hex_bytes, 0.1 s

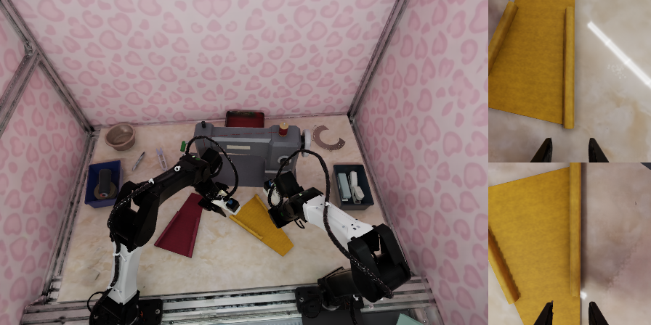R 111 936 402, -23 95 22, 84 9 53, 29. L -65 943 430, 47 84 -25, -59 9 -80, 30. Camera 998, 0 83 56, 100 0 0

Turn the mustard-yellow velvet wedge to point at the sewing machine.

800800800800800800ABC8017FF7FA8018077FAABD
